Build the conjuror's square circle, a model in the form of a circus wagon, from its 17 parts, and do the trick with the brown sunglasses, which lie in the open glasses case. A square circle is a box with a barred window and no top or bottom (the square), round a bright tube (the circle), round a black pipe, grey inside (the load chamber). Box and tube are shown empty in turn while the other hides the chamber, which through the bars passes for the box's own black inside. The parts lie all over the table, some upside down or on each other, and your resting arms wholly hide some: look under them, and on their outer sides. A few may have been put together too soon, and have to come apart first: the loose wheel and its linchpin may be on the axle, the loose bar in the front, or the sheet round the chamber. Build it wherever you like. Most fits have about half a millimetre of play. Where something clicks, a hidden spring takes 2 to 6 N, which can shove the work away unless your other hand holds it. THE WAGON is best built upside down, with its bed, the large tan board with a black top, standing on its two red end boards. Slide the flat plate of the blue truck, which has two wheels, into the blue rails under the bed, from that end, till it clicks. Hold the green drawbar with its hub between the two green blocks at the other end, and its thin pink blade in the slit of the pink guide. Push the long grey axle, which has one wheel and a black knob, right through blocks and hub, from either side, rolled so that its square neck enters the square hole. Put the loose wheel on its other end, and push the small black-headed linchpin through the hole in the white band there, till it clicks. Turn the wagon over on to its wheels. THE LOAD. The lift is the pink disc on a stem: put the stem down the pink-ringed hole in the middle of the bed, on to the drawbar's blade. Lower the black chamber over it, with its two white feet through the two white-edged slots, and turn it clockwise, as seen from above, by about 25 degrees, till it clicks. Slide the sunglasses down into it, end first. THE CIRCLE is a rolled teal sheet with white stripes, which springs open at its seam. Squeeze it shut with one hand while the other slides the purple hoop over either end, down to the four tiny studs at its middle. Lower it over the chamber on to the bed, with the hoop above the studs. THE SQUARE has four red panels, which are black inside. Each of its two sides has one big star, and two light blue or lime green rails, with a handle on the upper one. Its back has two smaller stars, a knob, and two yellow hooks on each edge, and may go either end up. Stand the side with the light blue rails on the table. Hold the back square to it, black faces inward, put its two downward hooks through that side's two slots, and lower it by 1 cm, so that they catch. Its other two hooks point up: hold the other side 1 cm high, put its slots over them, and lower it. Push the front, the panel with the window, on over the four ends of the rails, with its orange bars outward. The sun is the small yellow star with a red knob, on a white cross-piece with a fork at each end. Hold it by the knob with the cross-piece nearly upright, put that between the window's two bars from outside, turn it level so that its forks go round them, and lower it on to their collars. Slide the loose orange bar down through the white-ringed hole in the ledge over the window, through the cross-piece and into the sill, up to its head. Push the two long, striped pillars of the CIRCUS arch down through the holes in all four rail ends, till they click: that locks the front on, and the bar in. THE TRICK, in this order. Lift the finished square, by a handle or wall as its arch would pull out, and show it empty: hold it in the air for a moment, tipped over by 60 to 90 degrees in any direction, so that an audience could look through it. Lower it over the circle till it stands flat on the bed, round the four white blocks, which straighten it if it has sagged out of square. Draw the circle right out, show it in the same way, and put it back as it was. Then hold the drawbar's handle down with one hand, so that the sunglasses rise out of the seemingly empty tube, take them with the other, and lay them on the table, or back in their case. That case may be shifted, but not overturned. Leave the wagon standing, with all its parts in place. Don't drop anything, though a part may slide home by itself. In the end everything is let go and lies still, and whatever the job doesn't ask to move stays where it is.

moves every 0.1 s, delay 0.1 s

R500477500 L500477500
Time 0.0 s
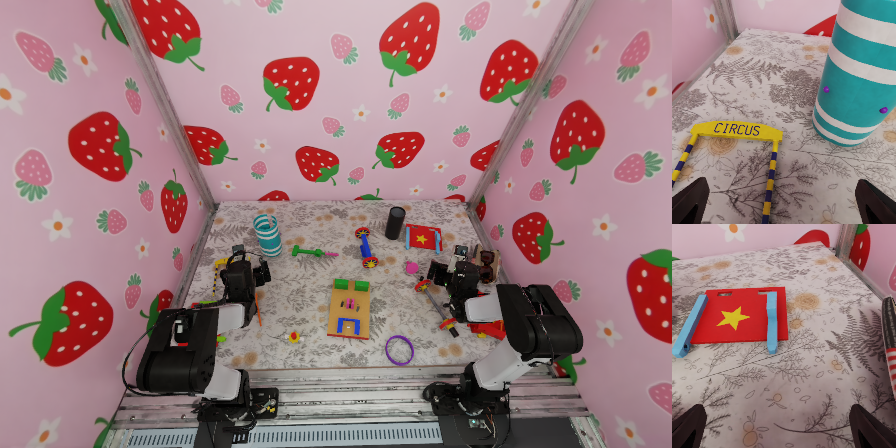C548 R606699388517544588598503479096 L434692380475543587596502527097

R500454500 L500454500
R497431498498499500500 L503432498498502499500
R495421497495497500500 L506423497495503499500
R491438485483495500500 L510441486483505498500
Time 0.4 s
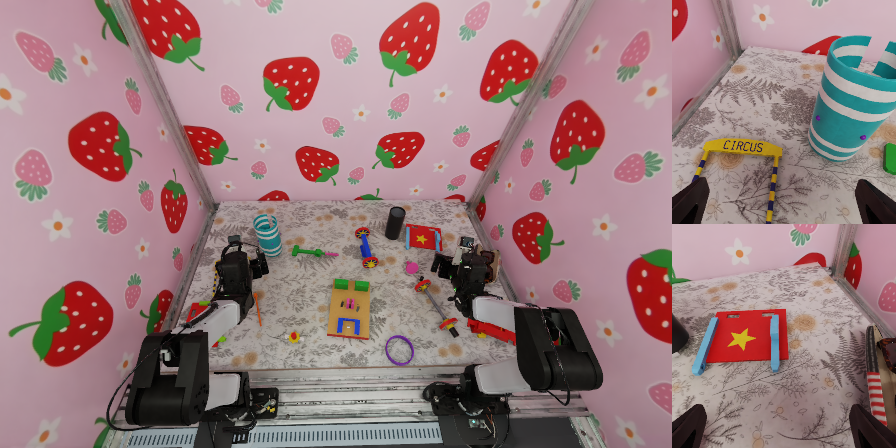C548 R606683389517541590598504480096 L434676381475540588596501527097

R487460474472493500500 L513464477473507497500
R483478466465491500500 L516482470467509497500
R481485462463490500500 L518489466465510496500
R480487458463489501500 L519492464465510496500
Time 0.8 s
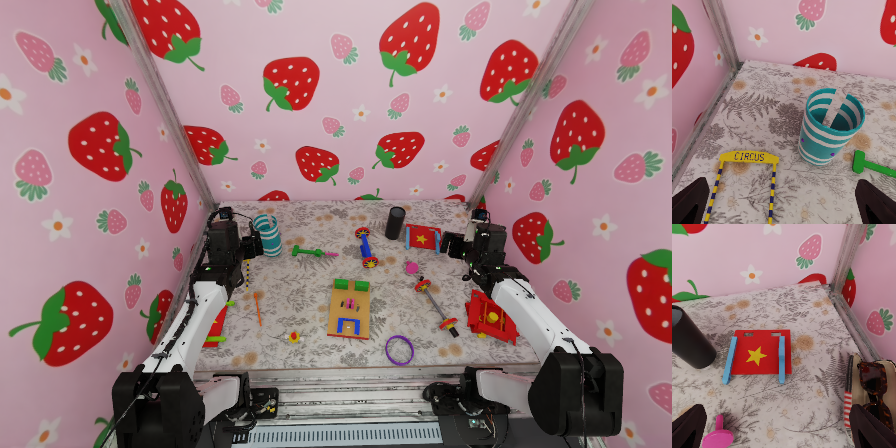C548 R603659386512556582599501484096 L437654379481555581598502521097

R481485457464489501500 L519493465465510496500
R481485457465489501500 L519492463466511496500
R480484456465489500500 L518490462467511496500
R480481455466489500500 L518487461467511496500
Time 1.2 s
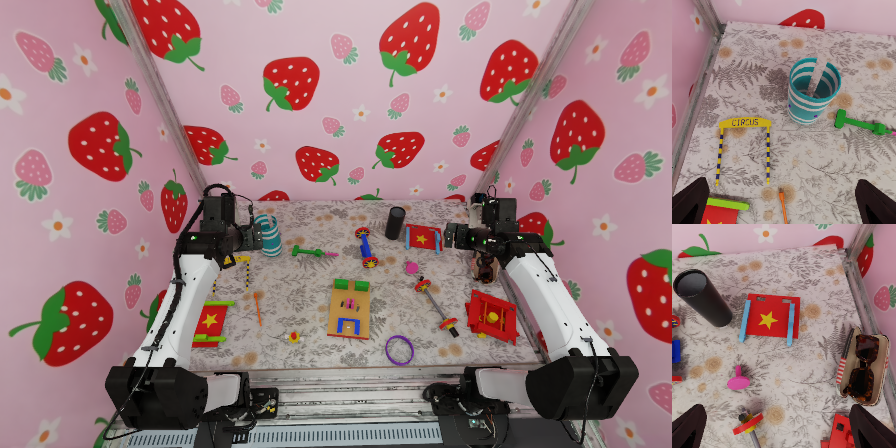C548 R599650380506574567600500492096 L441647374489574567599502514097

R481478454466489501500 L519485460468511496500
R487489459473492501500 L515494466475509498500
R492501465481495500500 L510503470482506499500
R495510470486496500500 L505510475487504500500
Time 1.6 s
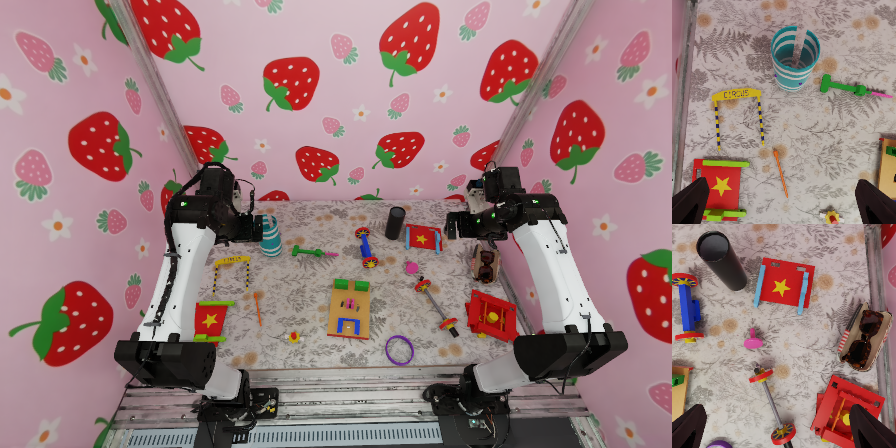C548 R595641374501587549600500500096 L445640369496587550600501506097

R496506481492497500500 L503506484492503500500
R496502488495497500500 L503502491495503500500
R497500491497498500500 L503500495497503500500
R497499494 L502499497
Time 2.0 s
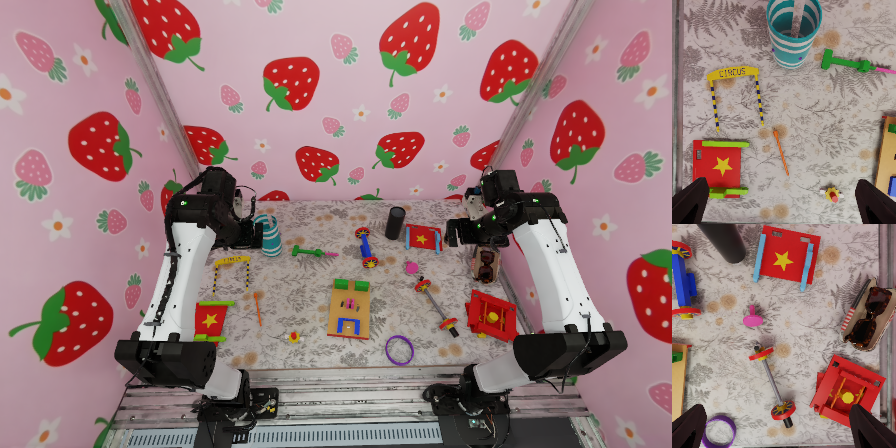C548 R594644369500591540600499501096 L446642364497591542600501504097

R498497497 L502499499
R499496500
R500496501
R500496501
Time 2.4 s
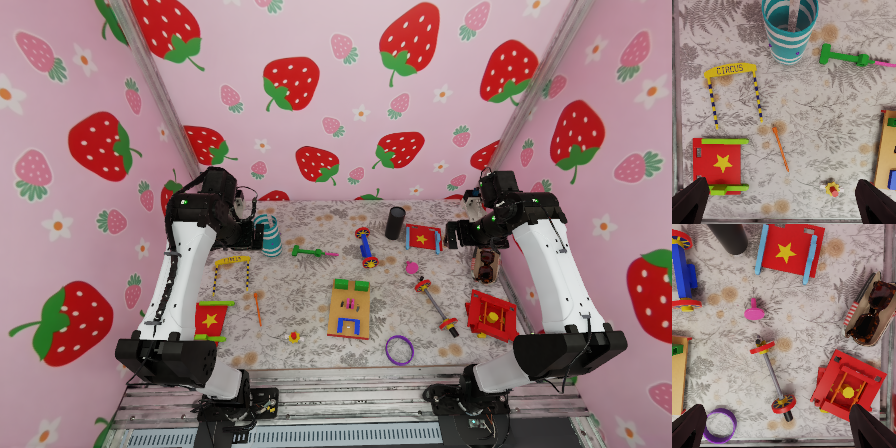C548 R594644367500592539600500502096 L446642364498591541600501502097

hold
hold
hold
hold
